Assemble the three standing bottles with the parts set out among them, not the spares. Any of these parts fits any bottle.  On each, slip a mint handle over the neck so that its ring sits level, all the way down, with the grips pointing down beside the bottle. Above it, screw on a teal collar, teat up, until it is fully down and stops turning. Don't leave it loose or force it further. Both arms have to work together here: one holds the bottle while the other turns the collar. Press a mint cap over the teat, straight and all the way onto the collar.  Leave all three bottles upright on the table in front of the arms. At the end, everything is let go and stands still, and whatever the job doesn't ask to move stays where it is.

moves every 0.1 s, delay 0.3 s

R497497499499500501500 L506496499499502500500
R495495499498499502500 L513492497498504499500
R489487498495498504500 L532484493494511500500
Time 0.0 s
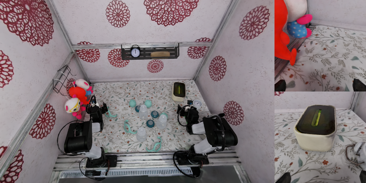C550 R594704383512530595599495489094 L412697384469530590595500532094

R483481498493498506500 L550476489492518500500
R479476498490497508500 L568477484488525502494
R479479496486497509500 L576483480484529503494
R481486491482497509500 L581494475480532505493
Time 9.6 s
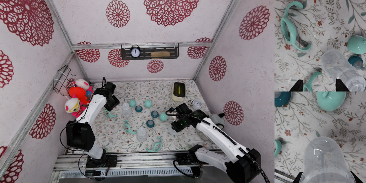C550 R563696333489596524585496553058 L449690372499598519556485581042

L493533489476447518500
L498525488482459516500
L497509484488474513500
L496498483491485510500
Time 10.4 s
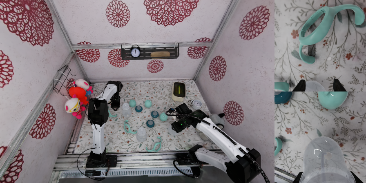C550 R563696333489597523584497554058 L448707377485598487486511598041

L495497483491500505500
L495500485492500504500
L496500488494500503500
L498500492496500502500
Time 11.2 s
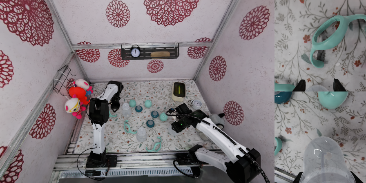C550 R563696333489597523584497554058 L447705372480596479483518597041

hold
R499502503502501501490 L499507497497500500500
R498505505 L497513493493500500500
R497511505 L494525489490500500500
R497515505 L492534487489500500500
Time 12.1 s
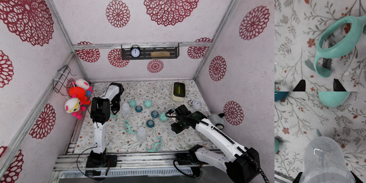C550 R564702332489597522584497554058 L446715367477592467483529594041

R499501501501500500524 L495508499
R499501501501500500524 L496503500
R500493499500500500518 L496502499500500498485
R501484498 L496501498500499498485
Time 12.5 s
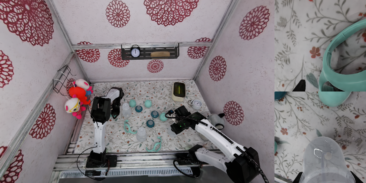C550 R563702333489597523584497554062 L445720365477591466483531594041

R503464494 L496501498500499498481
R503446493503500500500 L496501498500499498489
R490436491511493501500 L497500499500500498488
R479437486516486501500 L500498500501500498493
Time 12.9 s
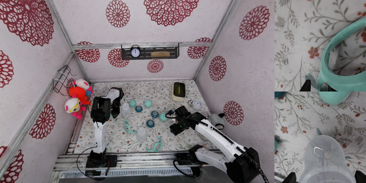C550 R564700332489597522584497554080 L445720365477591466483531594021

R456457482518479505500 L502498501501500499488
R440473485519479510500 L502497500501500499491
R427494489515481515500 L502492501501500499493
R418506494513484520500 L502487501502500499493
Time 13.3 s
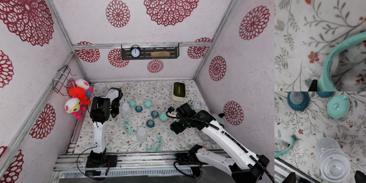C550 R555680328479592534574492567080 L443721364478591465483532593008

R414512497511487522500 L501472503505502498493
R408510498510488525500 L500457504508504497493
R419503503510492523500 L497452511515517491493
R433495506509495521500 L494455517521529485493
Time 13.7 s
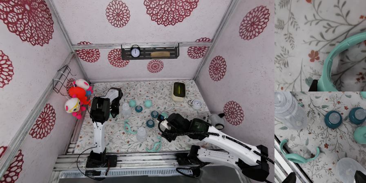C550 R533684320459584534554493584080 L444720365479592466484531594008

R456485509508499518500 L494465522526541482493
R472481509506501514500 L497475529530549481493
R485486508504502509500 L504482536535555482493
R491491506503502505500 L510483542540558484493
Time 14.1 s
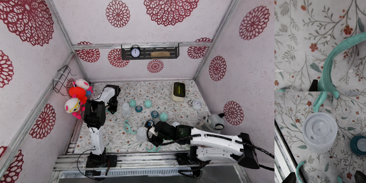C550 R513689318443576533546496589080 L442704367489599492512510599008

R493493505502502504500 L514481544545558487493
R495494504502502503500 L517476547549558489493
R496495504502502502500 L518473546553557492493
R497497502 L519469546556557495493
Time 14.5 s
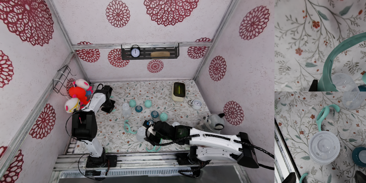C550 R511687319440573534546496589080 L441702371508598519552480583008

R498498502 L520466541559555499493
R499498501 L522462539563554502493
R499498500 L522459534566552505493
R499498500 L522455530569550508493
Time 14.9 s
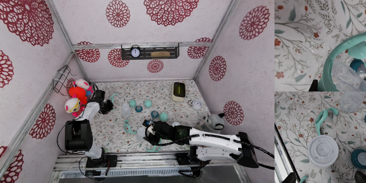C550 R510687320440571536548496588080 L444701377534582546579449533008

R499498500 L521454524571547513493
R499498500 L521454519573545516493
R499498500 L521458514573541520493
R499498500 L520464510573538522493
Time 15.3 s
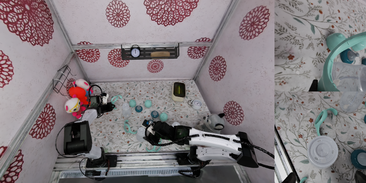C550 R510687320440571537548496588080 L449697382557555561581451469008

R499498500 L520469506571533524493
R499498500 L519472504570528524493
R499498500 L518474503565523523493
L517477502561519522493
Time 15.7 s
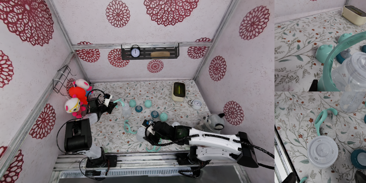C550 R510687320440571537548496588080 L455691384572530562566497425008

L515479501550515518493
L513482500540511514493
L511484500528508509493
L509488500519506505493
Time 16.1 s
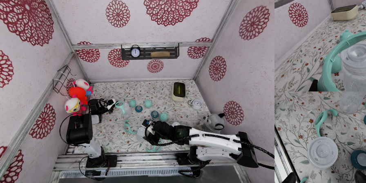C550 R510686320440571537548496588080 L458688384579515560547548426008

L507492500512504503493
L506495500509504502493
L506496500507503501493
L506496500506503500493
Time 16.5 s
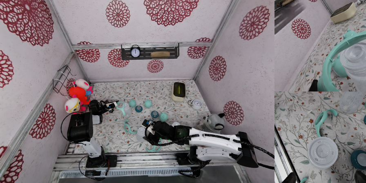C550 R510686320440571537548496588080 L459685384580510559540564434008

L505496501504502500493
L503496500503502500493
L501496501
L500498501
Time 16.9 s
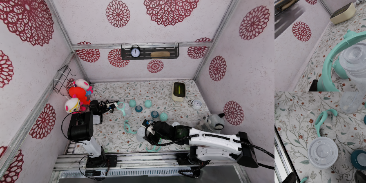C550 R510686320440571537548496588080 L461685383582508557538567436008

L500499502
hold
hold
L500499502
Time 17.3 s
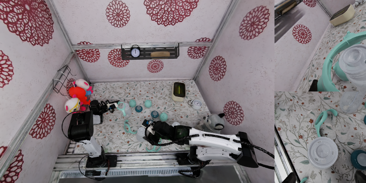C550 R510686320440571537548496588080 L461684383582508557537568437008

L500499502
hold
hold
hold
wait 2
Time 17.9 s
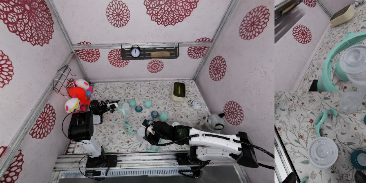C550 R510686320440571537548496588080 L461684383582507556537568437008

L502501505500496499493
L504502509500494497493
L511506513499492495493
L515509515498491493493
L515508513499492494493
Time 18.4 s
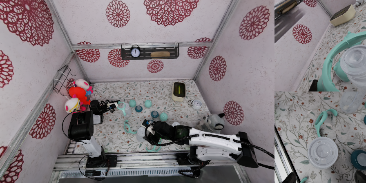C550 R510686320440571537548496588080 L462685384582507557538567437008

L511505510500494496493
L504502507503496498493
L500501505504497499493
L498506503505498500493
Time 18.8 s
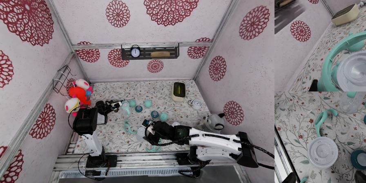C550 R510686320440571537548496588080 L468690388580506560544561435008

L498509502505498500493
L498513501504499500493
L497515501503499500493
L497512501
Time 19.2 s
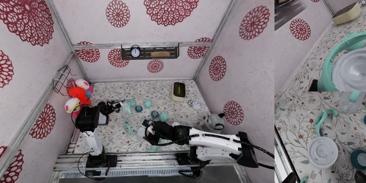C550 R510686320440571537548496588080 L469694389579505561546561436008

L496508501502499500493
L497504500
L497505499
L498505499
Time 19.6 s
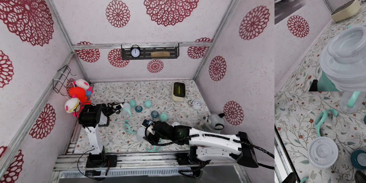C550 R510686320440571537548496588080 L469698389579504561546561436008

L497505499
L497505499
L497505499
L498505498
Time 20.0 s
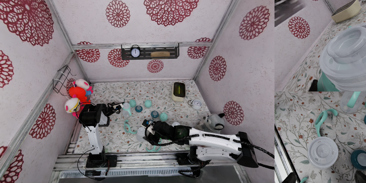C550 R510686320440571536548496588080 L469698389579504561546562436008

L499505498
L499505498
L499505498
L499505498
L499505498
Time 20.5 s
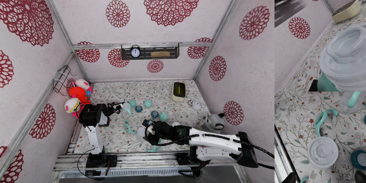C550 R510686320440571536548496588080 L469698389579504561546562437008

L499505499
L499505499
L499505499
L499503500498499501514
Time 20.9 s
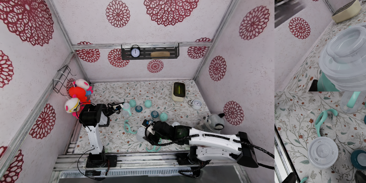C550 R510686320440571536548496588080 L469698389579503561546563437008

L500501501498500501507
L500499501499500500519
L500489504502500499511
L500486504504500499508
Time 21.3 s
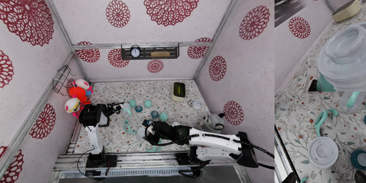C550 R510686320440571536548496588080 L468701388579507562546561435019

L500485504504500499500
L498485502504500499500
L495485499504500498500
L490486493504500498500
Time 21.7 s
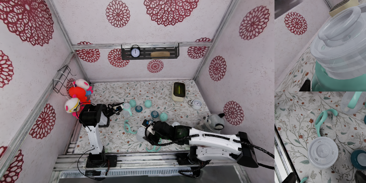C550 R510686320440571536548496588080 L468702388578508561545560434028

L485486488505500498500
L478481483507501499500
L473476480509502499500
L468471477510503499500
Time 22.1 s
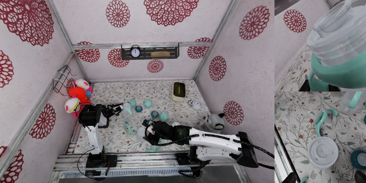C550 R510686320440571536548496588080 L466705386577510563547557433028

L467465476511503499500
L471460478504500499500
L477460480496497498500
L481461483486492497500
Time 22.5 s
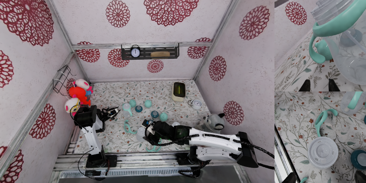C550 R510686320440571536548496588080 L454705378575511565550554433028

L481468484478488495500
L479478484471483494500
L476485483467479493500
L474485484466477494500
